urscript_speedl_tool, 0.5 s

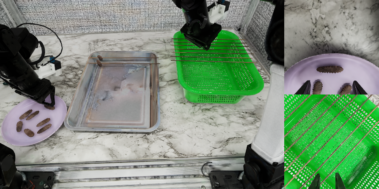R 199 339 516, 41 86 30, 62 -3 -78, 19. L -337 448 378, 3 100 8, 90 1 -43, 58. Camera 500, -2 75 66, 100 2 0

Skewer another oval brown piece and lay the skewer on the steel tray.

speedl(in_tool([0.034, 0.053, 0.065, -0.32, -0.01, 0.64]), a=5) # right
rq_move(204) # right
speedl(in_tool([-0.002, 0.000, 0.010, -0.01, -0.02, -0.01]), a=5) # left
rq_move(95) # left
